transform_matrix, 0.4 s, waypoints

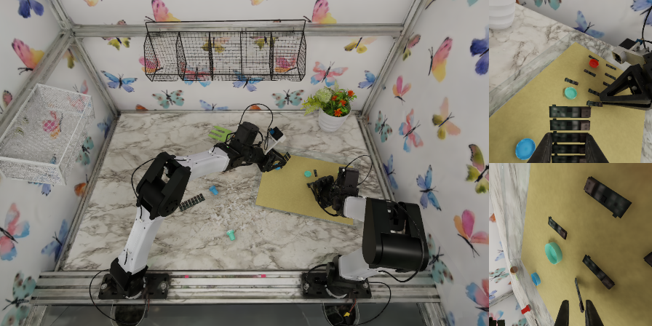R 329 -285 39, 67 29 -68, -63 -26 -73, 14. L 395 -159 113, 14 -87 -47, -92 -28 26, 31. Camera -142 -29 878, 57 0 -82, 0 -100 0
right matrix: 0.386 -0.633 0.671 0.329 -0.922 -0.259 0.287 -0.285 -0.008 -0.730 -0.684 0.039; gripper: 0.014
left matrix: 0.361 -0.922 0.136 0.395 -0.396 -0.284 -0.873 -0.159 0.844 0.262 -0.468 0.113; gripper: 0.031

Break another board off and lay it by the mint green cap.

right matrix: 0.586 -0.380 0.715 0.334 -0.757 -0.571 0.317 -0.263 0.288 -0.727 -0.623 0.090; gripper: 0.027
left gripper: 0.020
